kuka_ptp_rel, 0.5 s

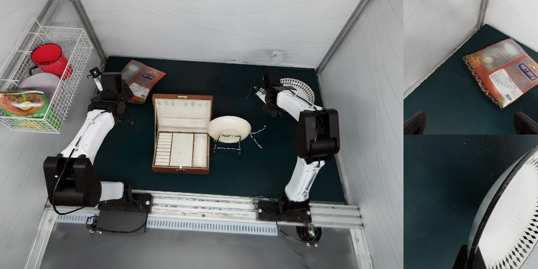R joints 10 112 78 -34 28 -44, 450 -307 83, 41 -39 -82, 61 -54 57, 5. L joints 0 75 55 -21 -26 -28, 372 387 213, 67 45 -59, 61 -79 10, 93. Camera -158 10 927, 46 2 -89, 6 -100 1

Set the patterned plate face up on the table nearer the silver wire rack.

R: PTP_REL {A1 3.85, A2 -15.78, A3 -16.90, A4 -9.10, A5 5.00, A6 17.28}
R: GRIP(0.0)
